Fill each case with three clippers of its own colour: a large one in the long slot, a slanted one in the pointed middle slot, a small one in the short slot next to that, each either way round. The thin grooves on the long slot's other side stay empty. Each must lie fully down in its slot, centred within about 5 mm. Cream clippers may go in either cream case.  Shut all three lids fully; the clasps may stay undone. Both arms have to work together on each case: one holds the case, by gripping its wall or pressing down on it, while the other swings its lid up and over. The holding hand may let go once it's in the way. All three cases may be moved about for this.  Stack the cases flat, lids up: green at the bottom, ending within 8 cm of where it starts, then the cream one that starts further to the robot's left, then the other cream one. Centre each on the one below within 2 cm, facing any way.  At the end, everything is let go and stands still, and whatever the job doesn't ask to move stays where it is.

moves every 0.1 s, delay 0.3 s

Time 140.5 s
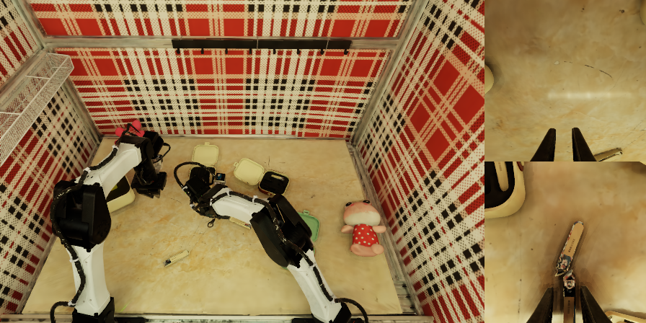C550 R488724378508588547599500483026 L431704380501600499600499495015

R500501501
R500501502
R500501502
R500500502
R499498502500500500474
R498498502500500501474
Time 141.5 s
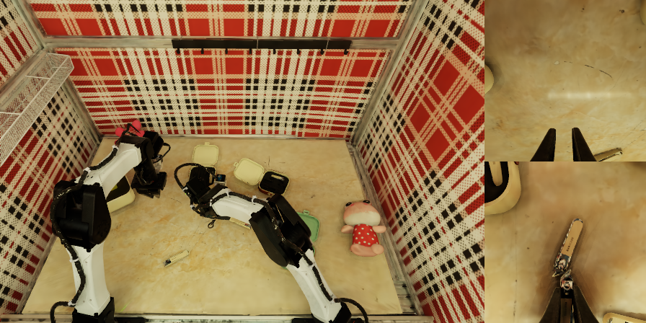C550 R488725378508588546599500483011 L431704380501600499600499495015

R497498501
R498498501
R498498501
R498494501
R499491501
R503473503501497500490
R508458504501495499490
R527456517502481499490
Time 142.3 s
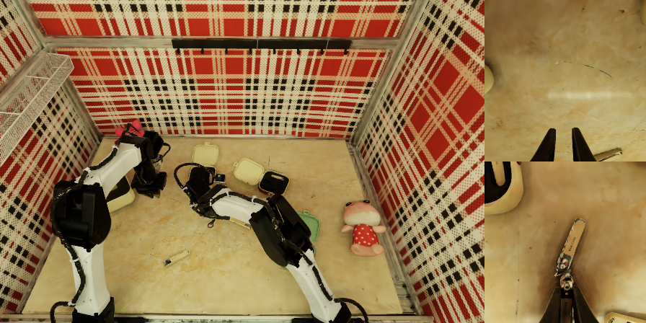C550 R488725378507588546599501483011 L431704380501600499600499495015

R545455530503469501490
R563464541505455502490
R566475549507446503490
R559485548508437504490
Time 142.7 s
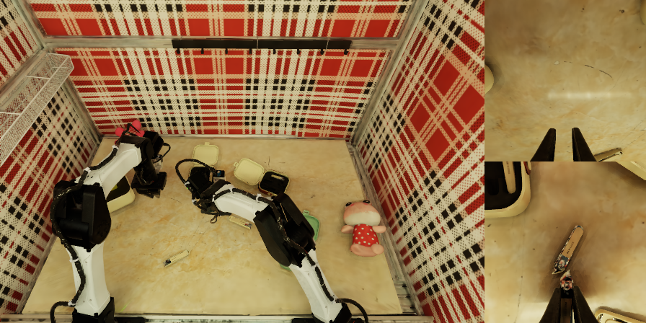C550 R491720380504589545600499493011 L431704380501600499600499495015

R551488545509432505490
R545489540509429506490
R542493539508429506490
R528504524506439505490
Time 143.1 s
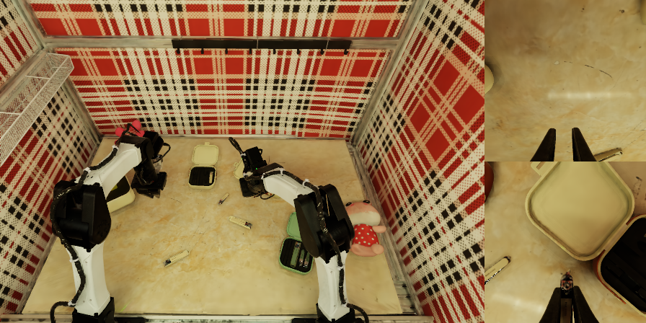C550 R520715396484589542595502533011 L431704380501600499600499495015

R516512504502450505490
R500513484498466504490
R485506481497477505490
R484499483498486505490
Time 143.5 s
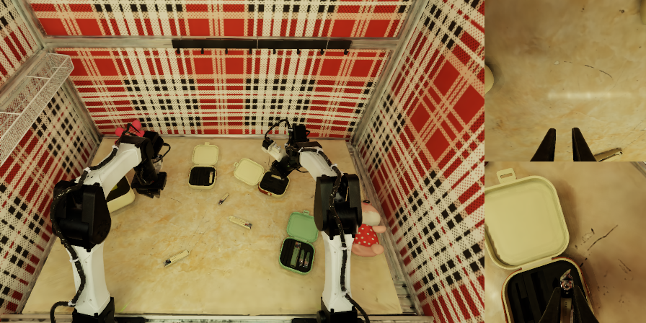C550 R540714416460585534564499577011 L431704380501600499600499495015

R487495489499492504490
R490495493499495504490
R492496494499496504490
R492496494499497504490
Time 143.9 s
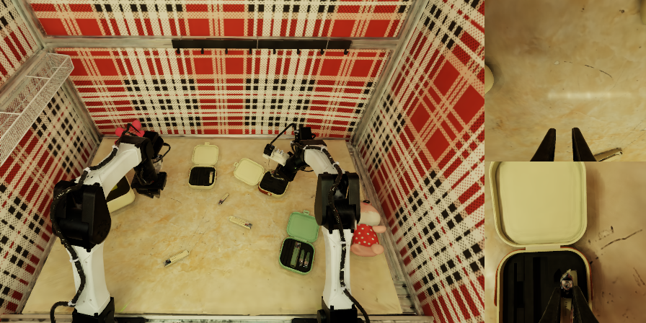C550 R540718413453585523546501589011 L431704380501600499600499495015

R493497495499498503490
R495498496
R497498497
R499499498
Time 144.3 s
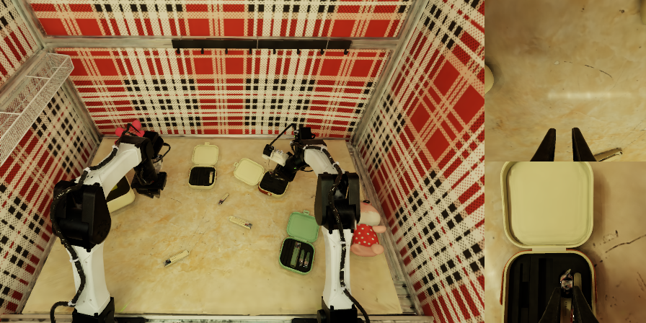C550 R539717412451584522544502590011 L431704380501600499600499495015

hold
hold
hold
hold
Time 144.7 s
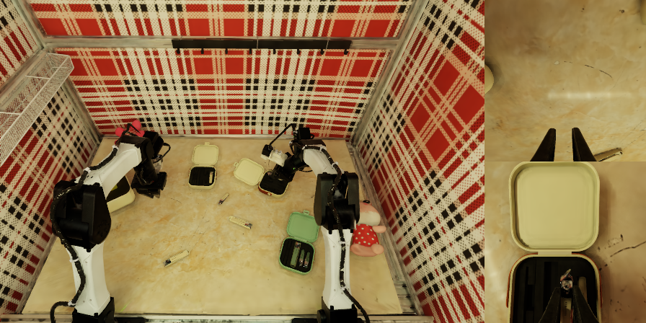C550 R537717411449584521543504590011 L431704380501600499600499495015

hold
R502499500
R502499500
R503499501
R504499501
R505502501
R505505501501501500490
R503506501
R503505502
R503499505
R503498506
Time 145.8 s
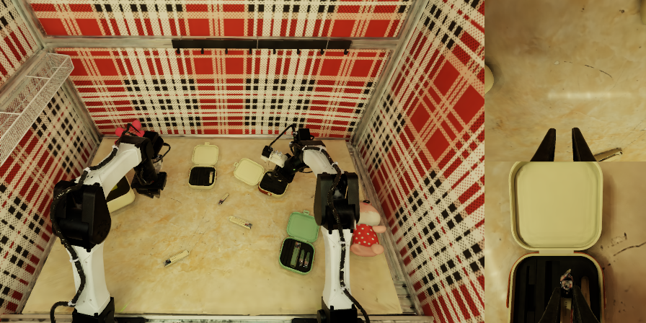C550 R538719410449584520543505590011 L431704380501600499600499495015

R503497505
R503498504
R503498504
R503498504
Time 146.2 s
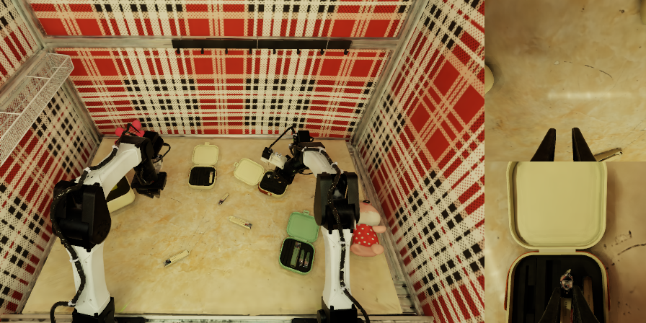C550 R538720410449584520543505590011 L431704380501600499600499495015

R503498503
R503498502
R502498502
hold
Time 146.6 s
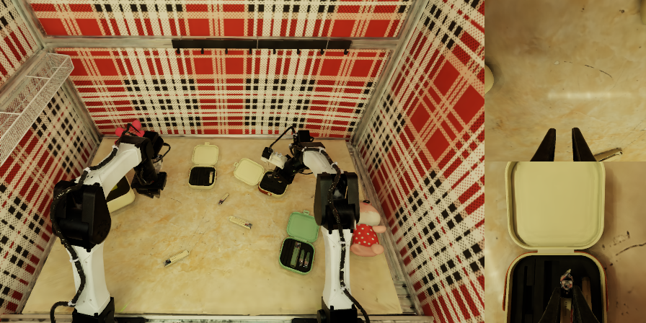C550 R538720411449584520543504590011 L431704380501600499600499495015

hold
hold
hold
hold
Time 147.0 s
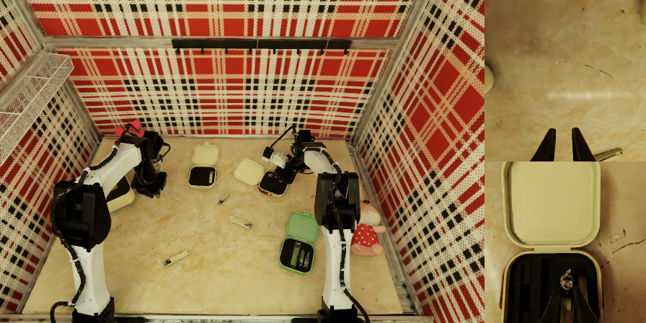C550 R539719411449584521543503590011 L431704380501600499600499495015

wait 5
R501499501
R501499501
R502499502
R502499502
R502499501
hold
R501502499
R501505499
R500507500
R500510500
R500512500
R500513500
R500513499
R500513498
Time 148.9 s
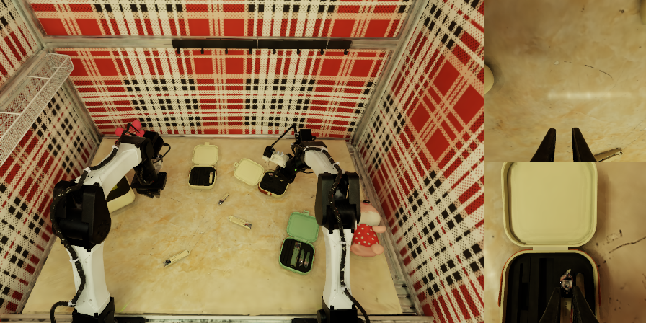C550 R539719412449583522543502590011 L431704380501600499600499495015

R500514497
R500514497
R500514497
R500513497
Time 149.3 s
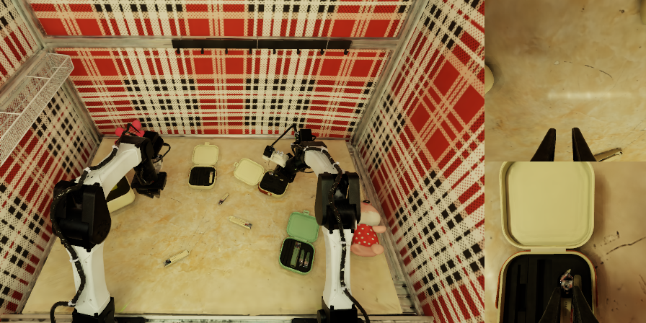C550 R539719413449583523543501590011 L431704380501600499600499495015

R500511497
R500510498
R500507498
R500503499
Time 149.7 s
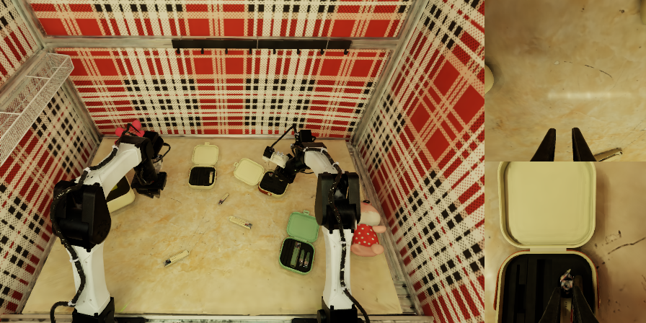C550 R539720412449583523543502590011 L431704380501600499600499495015

hold
R500502499
R500502499
hold
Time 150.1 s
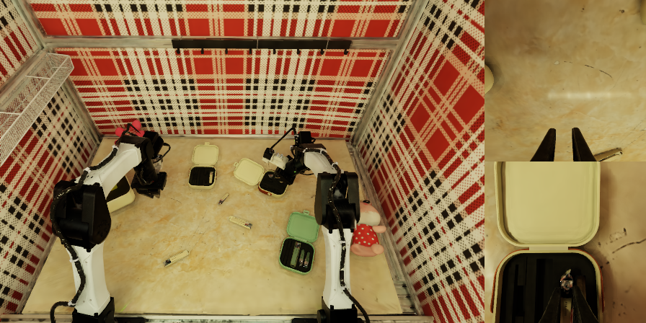C550 R539721412449583522543503590011 L431704380501600499600499495015

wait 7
R500499499
R500496499
R500491499
R500485499
R500485499
R500485501
R500484503
R500484505
R500484505
R500484506
R500486505
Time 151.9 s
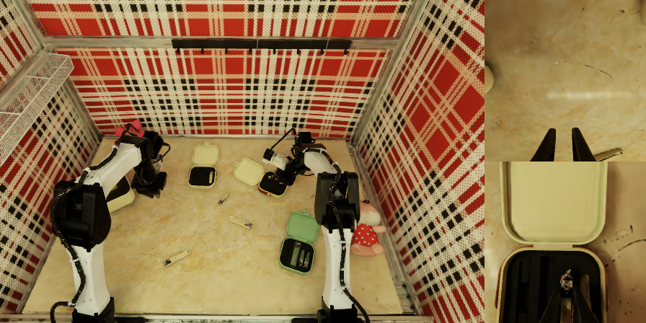C550 R539722410449584519543505590011 L431704380501600499600499495015

R500489504
R500493501
R501494501
R500494501
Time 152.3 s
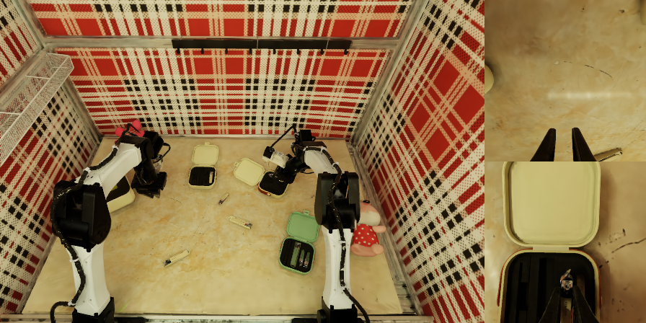C550 R539719411449584520543504590011 L431704380501600499600499495015

R501495502
R501494502
R500495502
R500495501
R500495501
R500496501
R500496501
R500497501
hold
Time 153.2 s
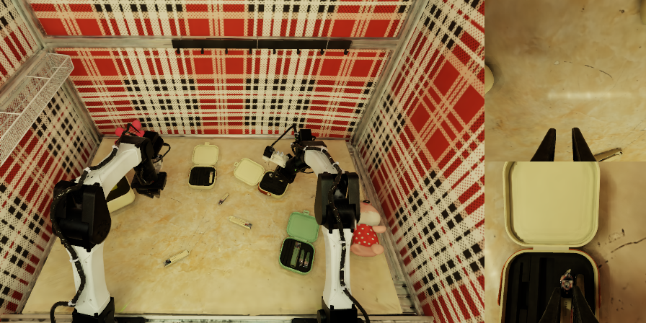C550 R539719412449584521543504590011 L431704380501600499600499495015

hold
hold
hold
R500501500500501500490
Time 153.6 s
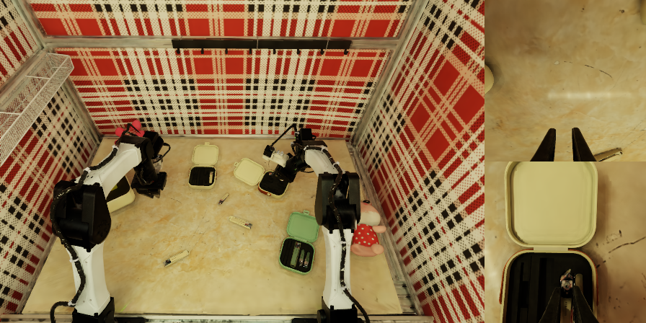C550 R539718412449584521543503590011 L431704380501600499600499495015

R500501499
R501502498500502500490
R501504497499503500490
R501507496498503500490
R501509496498503500490
R501509496498502500490
R500508496
R500506497
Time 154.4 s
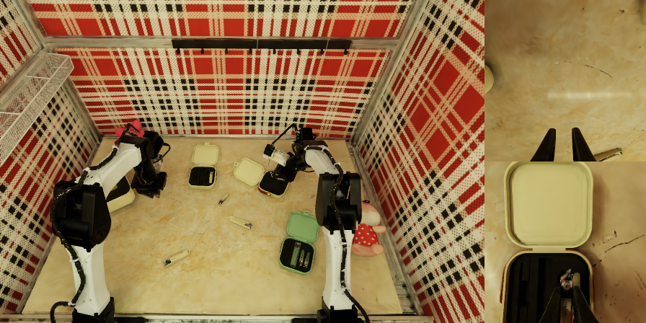C550 R539717412450583523544502590011 L431704380501600499600499495015

R500506497
R500506497
R500504498
R500502499
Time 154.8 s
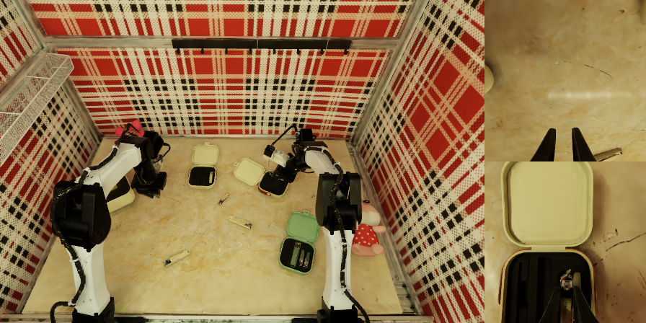C550 R539718412450584523545502589011 L431704380501600499600499495015

hold
hold
hold
R500501498
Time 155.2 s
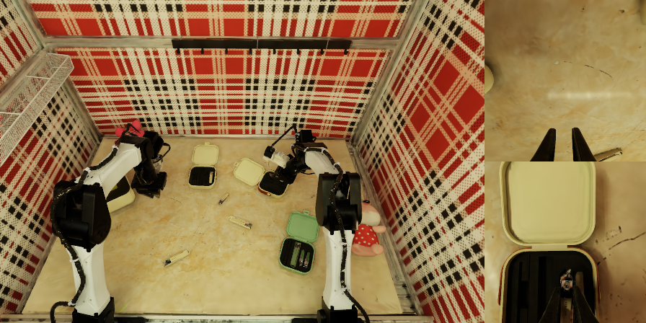C550 R540719411450584523546503589011 L431704380501600499600499495015

R500500498
R500500498
hold
R500498500
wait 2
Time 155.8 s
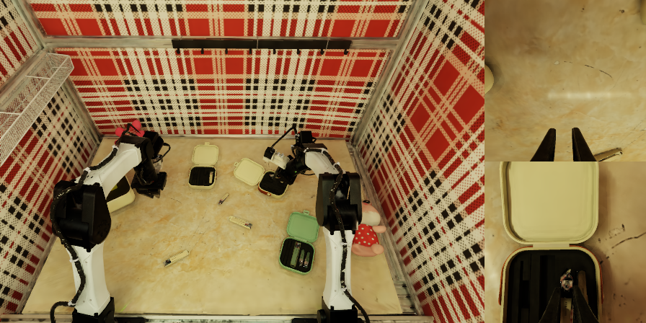C550 R540719411450584522546504589011 L431704380501600499600499495015

R500502500
R500505500
R500508500
R500510500
R500508500
R500507500
R500505501
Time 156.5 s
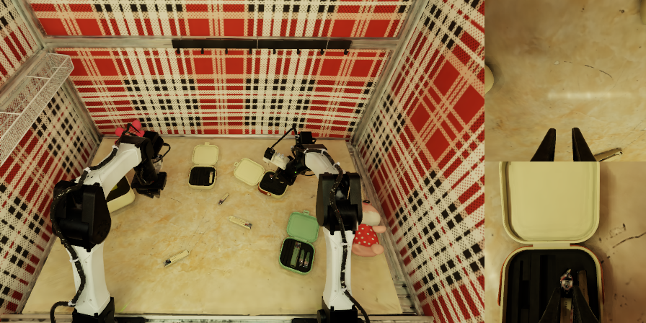C550 R540720410450584523546503589011 L431704380501600499600499495015

R500504501
R499504500
R499504500
R500504500
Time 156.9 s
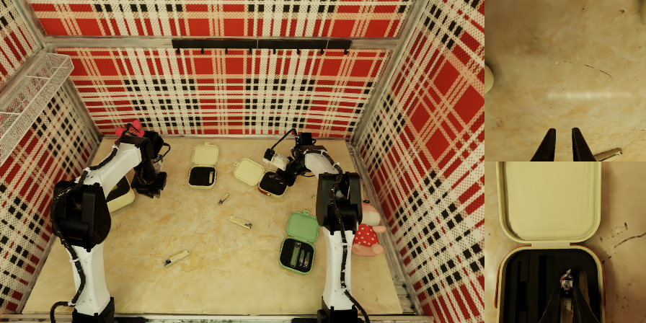C550 R540721410450584523546503589011 L431704380501600499600499495015

R500504500
R500504500
R499504500
R500504500
R500504500
R500504500
R500504500
R500504500
R500504500
R500503500
R500502500
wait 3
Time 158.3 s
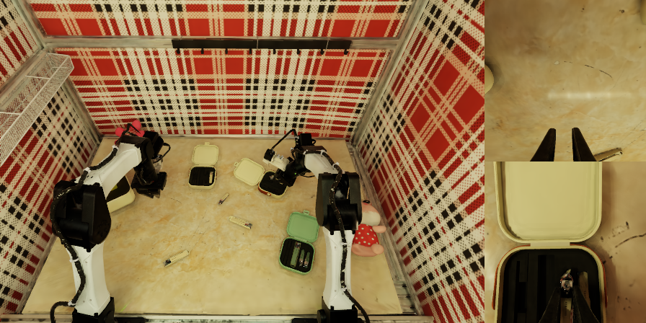C550 R540722410450584523546503589011 L431704380501600499600499495015

R500498501500500500514
R500498500500500500506
R499490500
R500484500
R500480500
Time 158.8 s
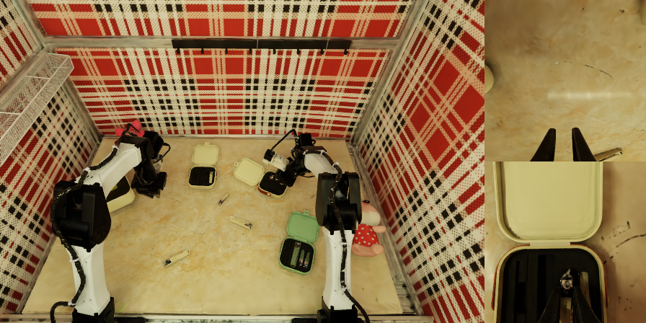C550 R540722410450584523546503589016 L431704380501600499600499495015

R500480498
R496479490
R492475483
R481475466499500499516
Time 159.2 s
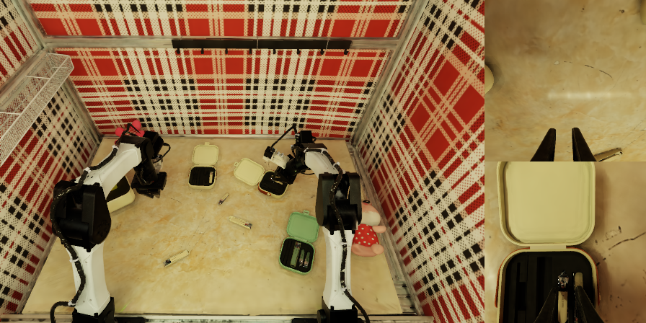C550 R540719412450584524546502589017 L431704380501600499600499495015

R470475450500499498516
R460478440501498497509
R457481443503499497500
R460485446504500497500
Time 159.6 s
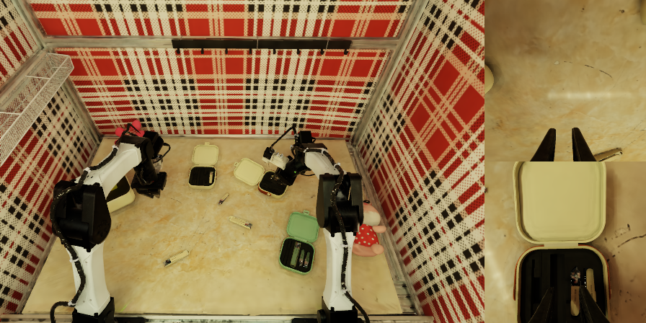C550 R537717405451585520546506589028 L431704380501600499600499495015

R463489447503502497500
R465492448503503497500
R465495449503503497500
R473500462504503498500
